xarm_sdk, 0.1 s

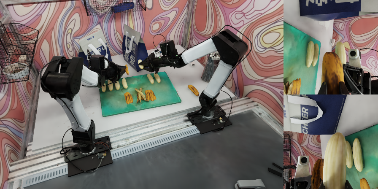R 335 -62 155, 58 71 -39, -13 -39 -91, 24. L 328 43 160, 49 -83 -26, 8 -25 96, 17. Camera -475 210 709, 70 -23 -67, -32 -95 -1
right.set_servo_cartesian([335.1, -62.1, 155.0, -113.2, -7.4, -35.9])
right.set_gripper_position(222)
left.set_servo_cartesian([327.6, 43.4, 160.4, 104.9, -3.4, 29.6])
left.set_gripper_position(153)

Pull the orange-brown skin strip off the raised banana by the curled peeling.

right.set_servo_cartesian([330.4, -96.8, 134.1, -127.3, -14.8, -30.3])
right.set_gripper_position(210)
left.set_servo_cartesian([308.2, 47.5, 130.5, 117.9, -11.7, 28.4])
left.set_gripper_position(134)
